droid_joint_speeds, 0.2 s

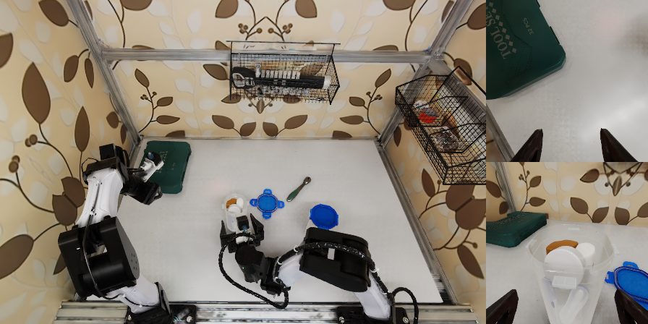R joints 72 124 50 61 56 12, 269 88 97, 95 27 -12, 27 -96 -2, 93. L joints 20 90 73 -56 20 47, 340 370 163, 40 -23 -89, -50 -87 0, 59. Camera -134 67 885, 64 1 -77, 1 -100 0

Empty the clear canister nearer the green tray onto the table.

[-0.09, 0.13, 0.23, -0.11, -0.02, 0.00, 0.01, 0.00, 0.00, 0.00, 0.00, 0.00, 0.00, 0.39]
